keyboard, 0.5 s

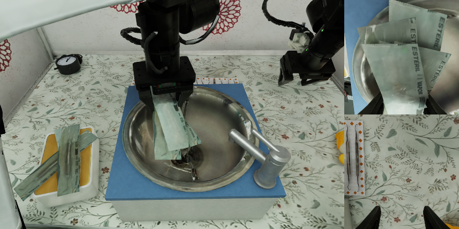R 334 365 479, 2 94 33, 100 -1 -3, 59. L -18 295 312, 1 100 2, 98 -1 19, 48. Camera 486, -1 72 70, 100 2 0

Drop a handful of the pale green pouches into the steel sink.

L> d35 f36 w4 k1 j1 x4
